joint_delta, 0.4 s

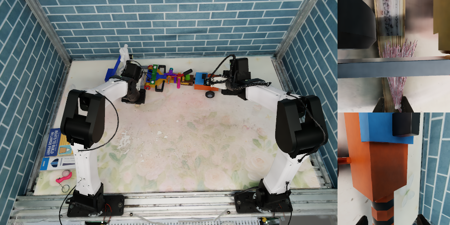R joints 10 109 71 -7 6 -80, 499 -230 95, 71 3 -70, 70 -5 71, 55. L joints -16 122 85 -32 -2 -8, 460 178 16, 35 -6 -94, -13 -99 2, 20. Camera -100 31 833, 51 0 -86, -2 -100 -1

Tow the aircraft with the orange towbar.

R500500501500500500501 L491423389525498493483
